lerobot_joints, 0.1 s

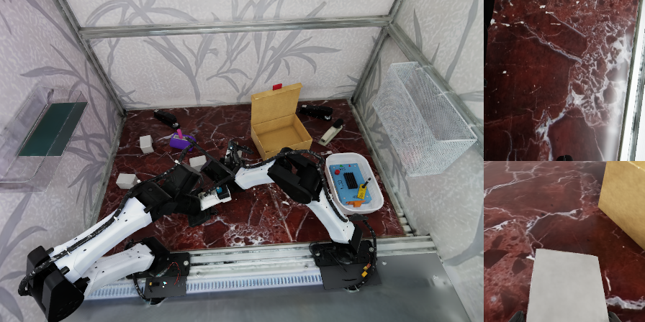R joints 57 132 82 -2 58 47, 390 39 36, 89 -19 -42, -21 -98 0, 49. L joints -42 51 39 -49 19 30, 122 112 131, 11 -56 -82, -98 -20 0, 0. Camera -199 32 872, 57 -2 -82, -6 -100 -2
{"right_j1.pos": 56.5, "right_j2.pos": 132.1, "right_j3.pos": 81.8, "right_j4.pos": -2.1, "right_j5.pos": 57.9, "right_j6.pos": 47.5, "right_grip.pos": 52, "left_j1.pos": -42.3, "left_j2.pos": 50.8, "left_j3.pos": 39.0, "left_j4.pos": -48.8, "left_j5.pos": 18.8, "left_j6.pos": 29.7, "left_grip.pos": 0}

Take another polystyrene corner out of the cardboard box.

{"right_j1.pos": 55.8, "right_j2.pos": 132.4, "right_j3.pos": 80.7, "right_j4.pos": -1.1, "right_j5.pos": 59.4, "right_j6.pos": 48.0, "right_grip.pos": 74, "left_j1.pos": -42.3, "left_j2.pos": 50.8, "left_j3.pos": 39.0, "left_j4.pos": -48.8, "left_j5.pos": 18.8, "left_j6.pos": 29.7, "left_grip.pos": 0}
